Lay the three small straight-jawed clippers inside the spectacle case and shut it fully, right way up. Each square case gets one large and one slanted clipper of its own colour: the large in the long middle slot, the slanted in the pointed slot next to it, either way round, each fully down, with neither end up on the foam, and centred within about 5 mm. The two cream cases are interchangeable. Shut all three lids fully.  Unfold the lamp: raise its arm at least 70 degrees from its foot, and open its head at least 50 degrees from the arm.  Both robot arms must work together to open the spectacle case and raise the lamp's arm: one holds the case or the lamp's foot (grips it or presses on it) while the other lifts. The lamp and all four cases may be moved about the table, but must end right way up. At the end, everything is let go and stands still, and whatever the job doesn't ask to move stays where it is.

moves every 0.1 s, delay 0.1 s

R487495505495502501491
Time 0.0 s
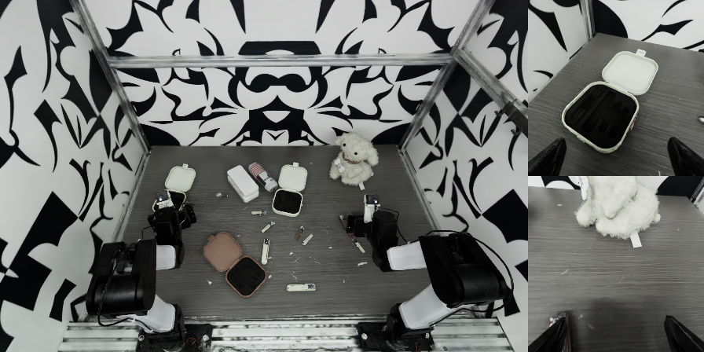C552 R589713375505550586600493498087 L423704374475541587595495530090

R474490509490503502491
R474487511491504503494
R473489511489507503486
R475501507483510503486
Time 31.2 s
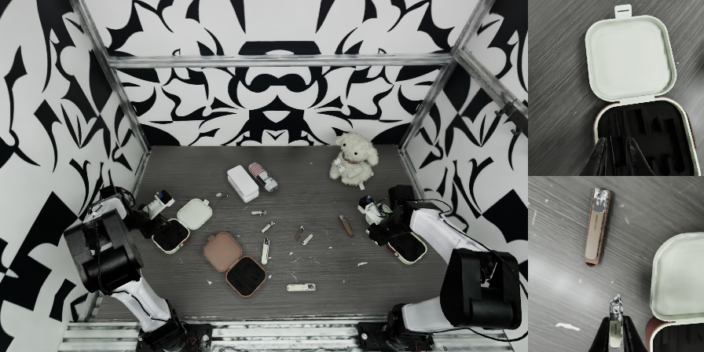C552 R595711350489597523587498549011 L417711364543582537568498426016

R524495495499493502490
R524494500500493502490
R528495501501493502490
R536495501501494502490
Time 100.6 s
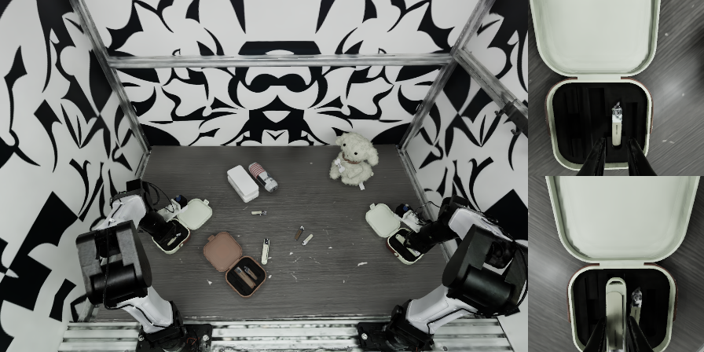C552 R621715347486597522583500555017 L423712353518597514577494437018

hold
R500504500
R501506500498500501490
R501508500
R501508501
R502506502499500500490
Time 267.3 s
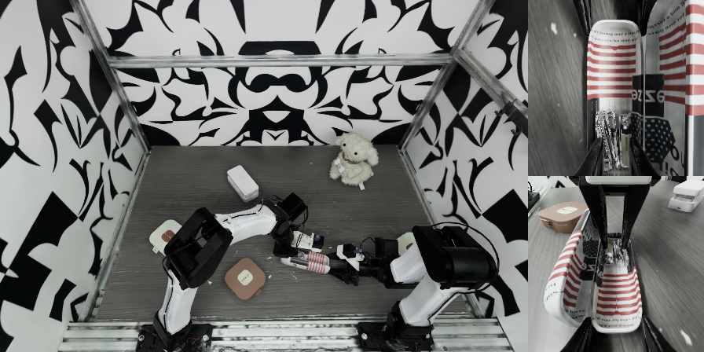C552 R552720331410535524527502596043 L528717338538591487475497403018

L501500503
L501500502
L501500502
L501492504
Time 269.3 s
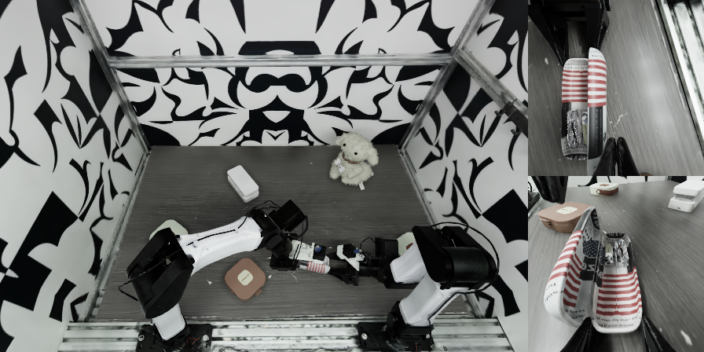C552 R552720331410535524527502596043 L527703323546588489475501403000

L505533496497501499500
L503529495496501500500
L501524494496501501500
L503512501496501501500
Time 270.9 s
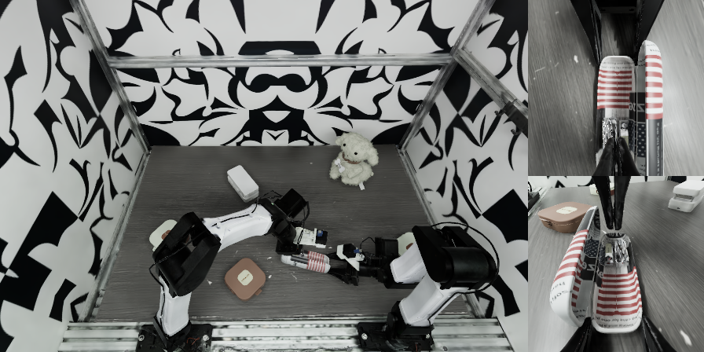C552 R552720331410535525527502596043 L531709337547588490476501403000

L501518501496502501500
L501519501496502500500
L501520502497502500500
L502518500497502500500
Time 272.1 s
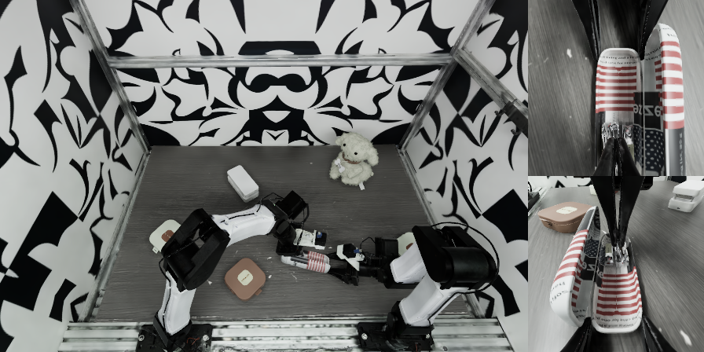C552 R552720331410535525527502596043 L532714338546588486475498403000

hold
hold
L499501499
L498501499
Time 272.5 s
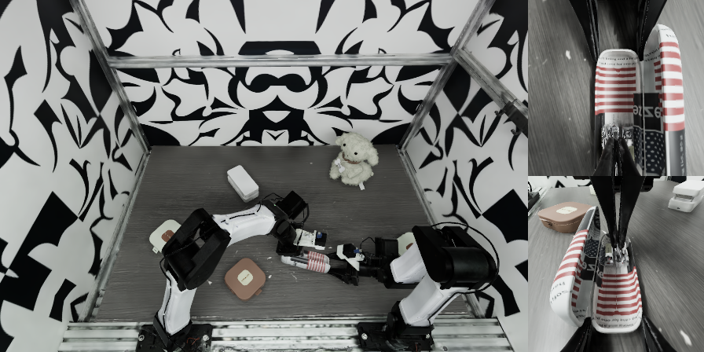C552 R552720331410535525527502596043 L532714338547587486474499403000

L498502499
L498502499
L498501499
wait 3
L500489500
L500478500
L500466500
L502454502
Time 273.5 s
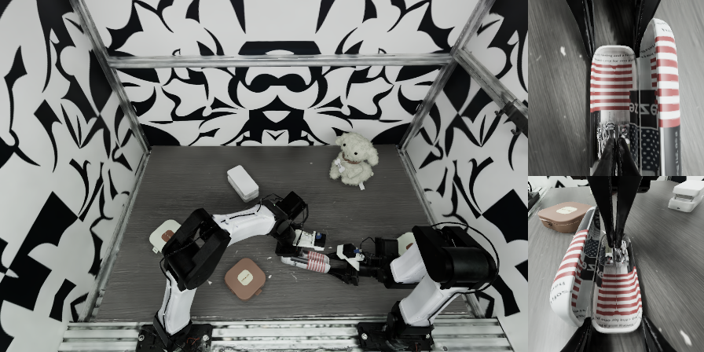C552 R552720331410535525527502596043 L531713337545588484474496403000

L500448490
L496447476
L491460462
L489475453
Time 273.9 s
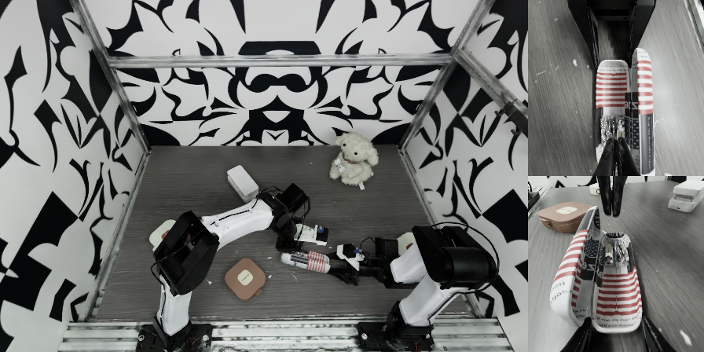C552 R552720331410535525527502596043 L531700334548587486473499404000

L486491451
L491505469
L497513486502497500500
L503516499503497499500
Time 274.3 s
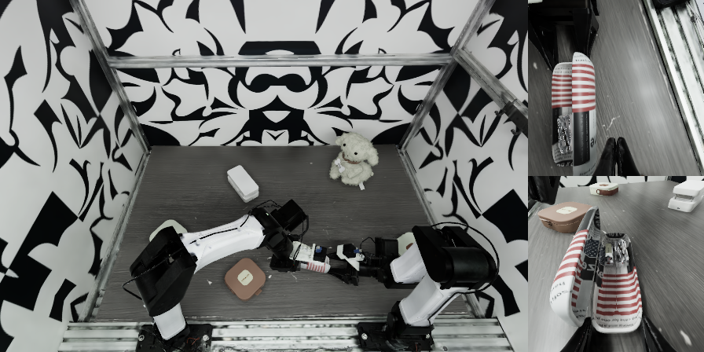C552 R552720331410535525527502596043 L526702320544588482472494404000

L505517503504497498500
L507517504504498497500
L507521504504498498500
L506515504503498499500
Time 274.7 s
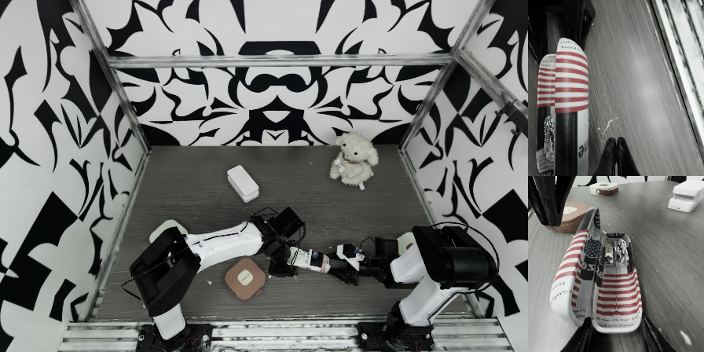C552 R552720331410535525527502596043 L525709320545587483473496404000

L507506504503498499500
L508496512503498499500
L509491520503498499500
L510488526502498500500
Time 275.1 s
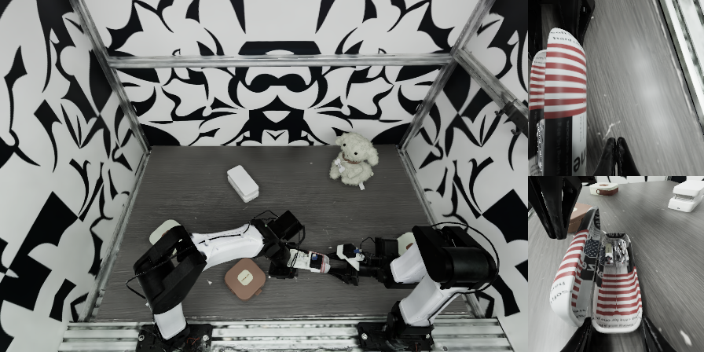C552 R552720331410535525527502596043 L527711322546587484474496404000

L510485529
L508489528
L506494525
L506500525
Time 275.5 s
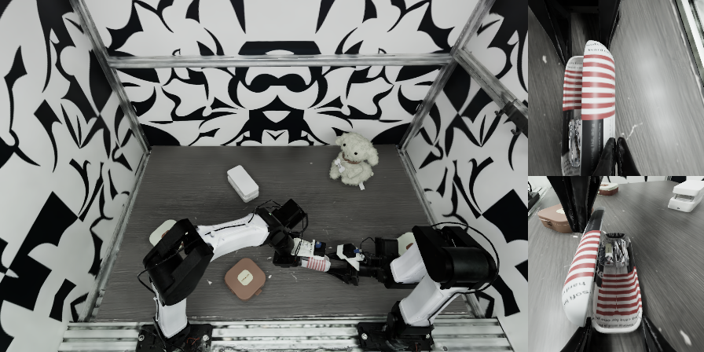C552 R552720331410535525527502596043 L529708329547587484475496403000

L506503524
L505504520
L503506514
L503507511
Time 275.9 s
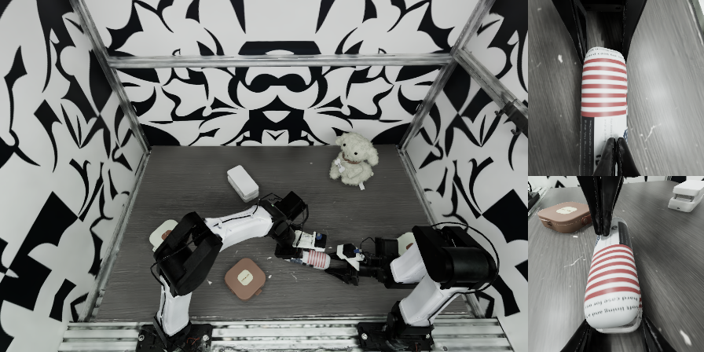C552 R552720331410535525527502596043 L531710334547587483474495403000

L503509512503500501500
L503509512503500501500
L502512513504499502500
L502514513504499502500
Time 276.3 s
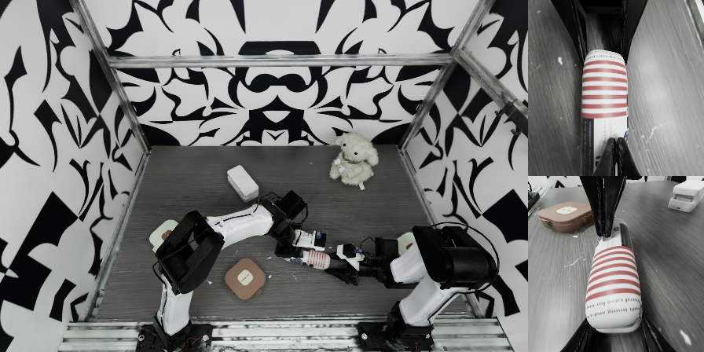C552 R552720331410535525527502596043 L531710334548586482473494404000

L502517514505499502500
L502517514505499503500
L502516513505498503500
L501516513505498504500
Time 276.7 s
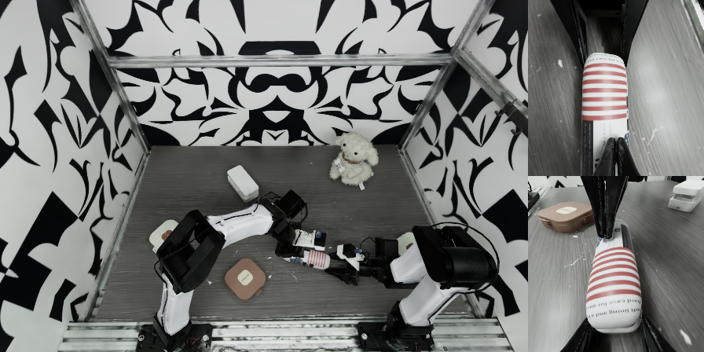C552 R552720331410535525527502596043 L532710335549585481473494404000

L500516513505498504500
L500516513505498504500
L500515513505498504500
L500515512505498504500
L500515512505498504500
L500515512505498504500
L499515512505498504500
L499515512505498504500
L499515512505498504500
L499515512505498504500
L499515512505498504500
R500500500500499500522 L499516512505498504500
R500500500500499500522 L499516512505498504500
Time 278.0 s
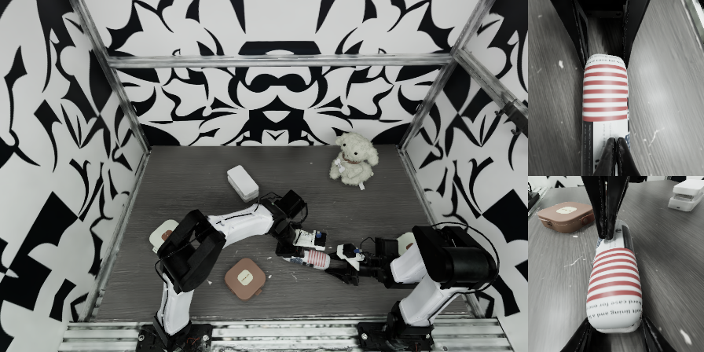C552 R552720331410535525527502596044 L532710335550585481472495404000

R500500500500500500519 L499516512505498504500
L497510506503499504500
L496509503502499505500
L495509502501499505500
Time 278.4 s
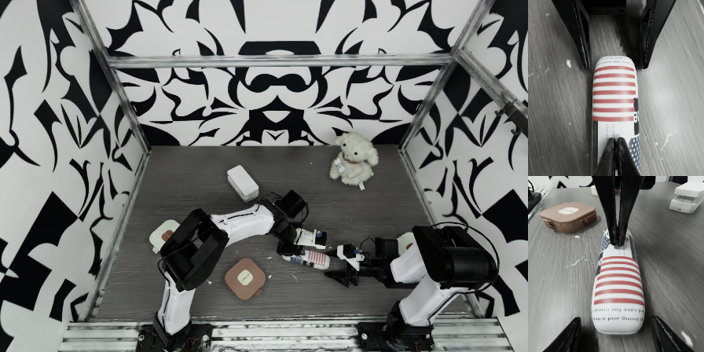C552 R551720331409535524526502597063 L533712337550585484473498404000

L495509502501499505500
L494509501500499505500
L494509500500499505500
L494509500500499505500
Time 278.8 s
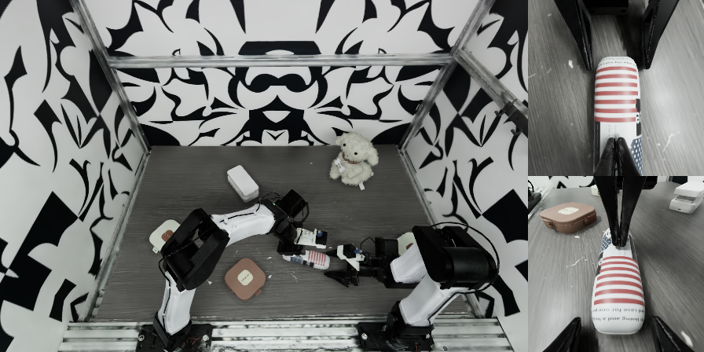C552 R551720331409535524526502596063 L533712338550585485473498404000

L494509500500499505500
L494509500500499505500
L494509500500499505500
L494509500500499505500
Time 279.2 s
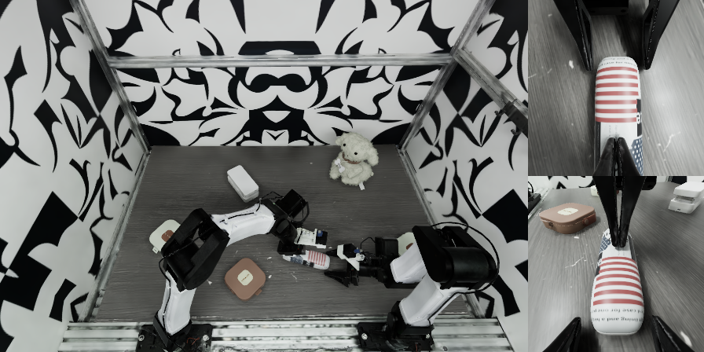C552 R551720331409535524526502596063 L533712338550585485473498404000

L494509499500499505500
L494509499500499505500
L493509499500499505500
R509497498 L493498499500499505500
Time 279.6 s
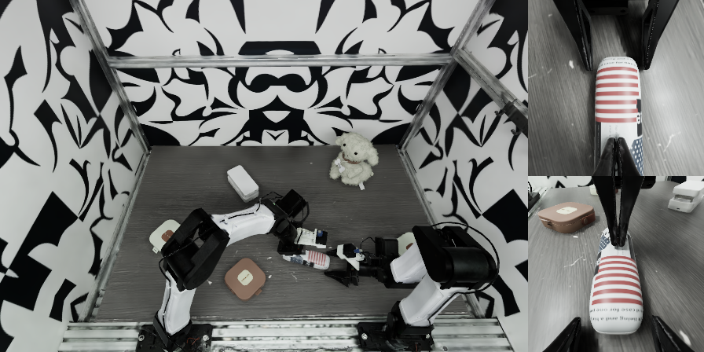C552 R552720331410535525527502596063 L533712338550585485473498404000

R518493496 L493488499500499505500
R525485494 L493476499500499505500
R524478489499497501500 L494464496499499503500
R515475481497495503500 L484460491498498500500
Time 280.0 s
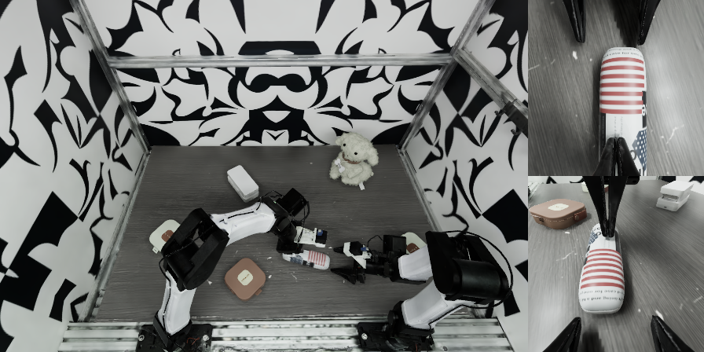C552 R560717334412537530531496595064 L531711340544589488475499403000

R507473476495494504500 L472460486498497498500
R502474476494495505500 L465461484498496498500
R492473487494497505500 L461462483499495497500
R484472498494500505500 L462466482500495496500
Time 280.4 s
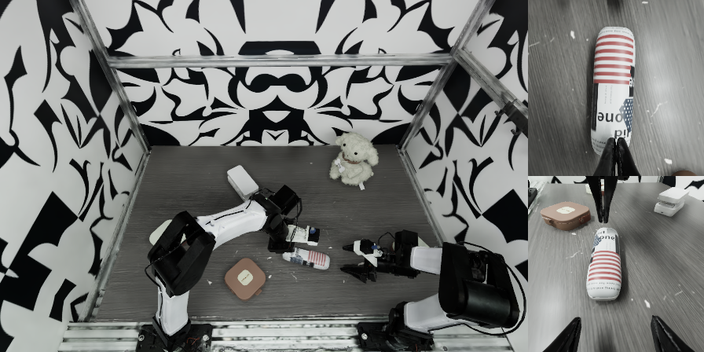C552 R563710331412539528529496596064 L521706338542590490481498402000

R480471507495502504500 L462470480499495497500
R474480516494505504505 L463471481499495497500
R471490525493508502505 L464471483500496496500
R469497533493511501500 L462473482500496496500
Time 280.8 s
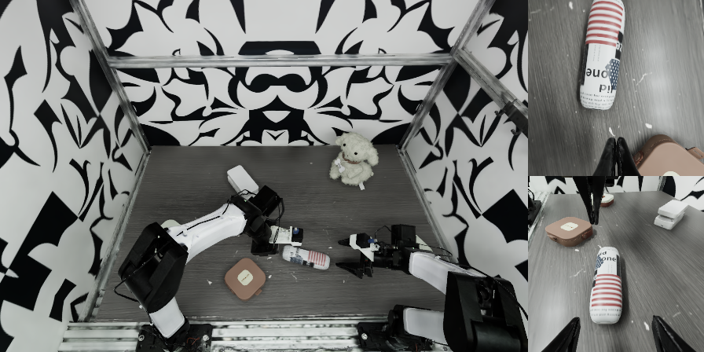C552 R553704334411538526528500596068 L506702334541591494489498401000

R480495532496511500500 L474476484499498496500
R481494536498512500500 L475476484499498496500
R478494537499512500500 L473477482499497497500
R470494540499511499500 L464477479499496497500
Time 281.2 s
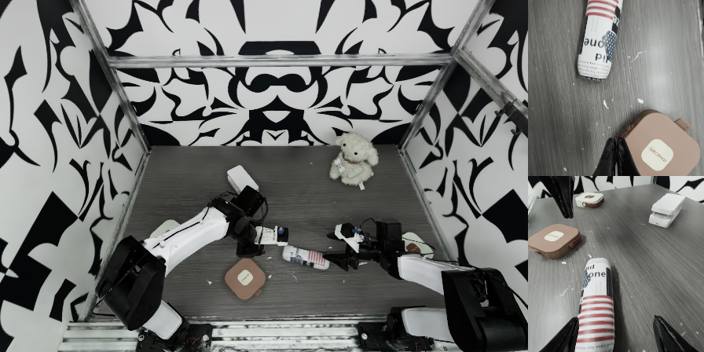C552 R546706341414542530536506593068 L496699332540592496495498400000

R479490536501510499500 L474477481499498496500
R479486541504511500505 L475478482499498496500
R477488541503512499505 L472480480499498497500
R469492542502511499500 L464480478499497497500
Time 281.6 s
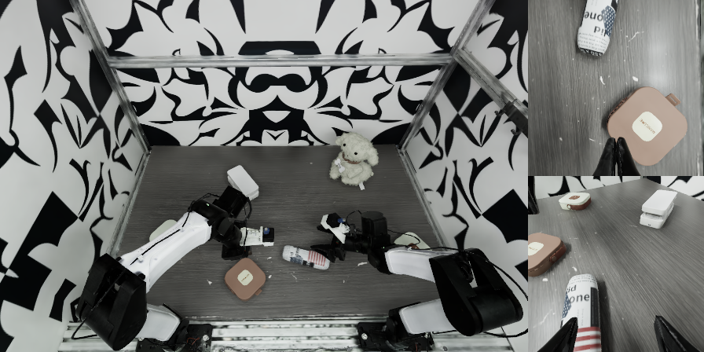C552 R539705349417544536542506590072 L488697331539592498499499400000

R478491534502509499500 L475481480499498497500
R479490535503510499500 L476481479499499497500
R476490537502511499500 L473483478498498497500
R468491540502510499500 L465482476498497497500
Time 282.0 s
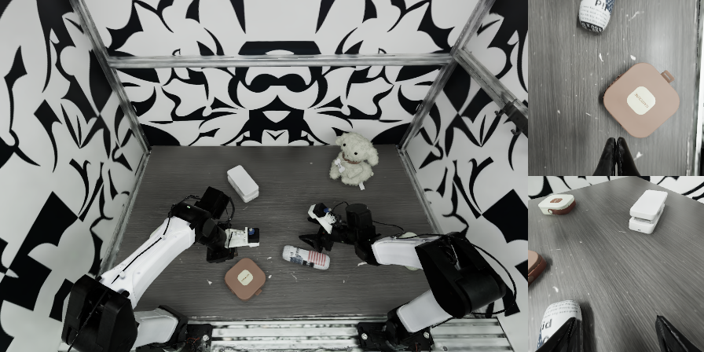C552 R530705358422547542550506587072 L476694329538593502506500400000

R476492532502509499500 L476483479499499496500
R478492533502509499506 L491486480499502496500
R476493534502510499506 L502490482498504495500
R468494539501510499500 L505490485499503495500
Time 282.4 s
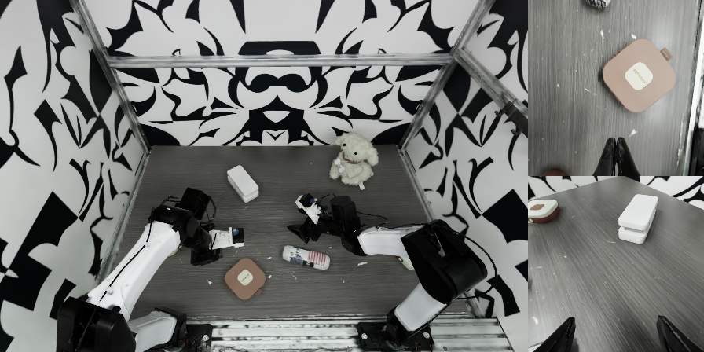C552 R524703366426547547555504583077 L470692327536593503508500400000

R476496528500508499500 L506489487499502494500
R478498528499509498500 L506489487499502494500
R477499529499510497500 L506490489499501494500
R469499535499510497500 L506493492499501495500
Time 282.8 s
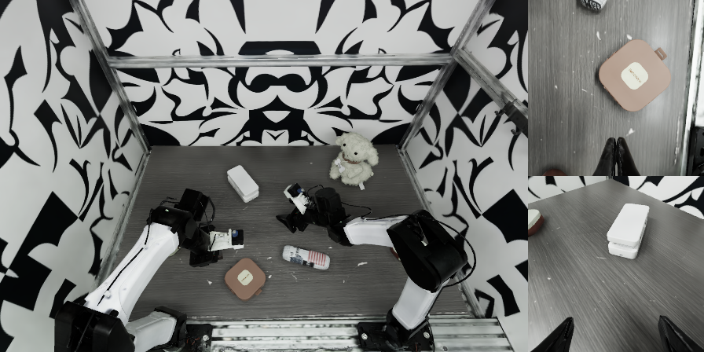C552 R515703375430549552561504579077 L470691325538592502507500400000

R476499526499508498500 L505496495499501497500
R478500526499508498505 L503499498
R477501528498509497505
R469500534498510497500
